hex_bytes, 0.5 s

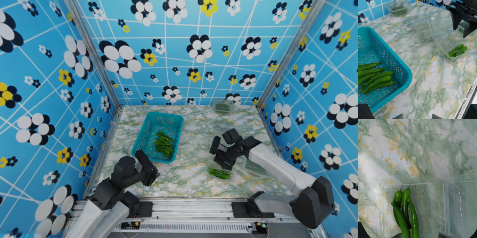R 246 767 326, -32 93 16, 39 -2 92, 56. L -119 700 255, 66 51 55, 64 0 -77, 44. Camera 875, -1 77 64, 100 1 0

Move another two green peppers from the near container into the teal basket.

8067FE7FF8048008093E480080080080080080068D
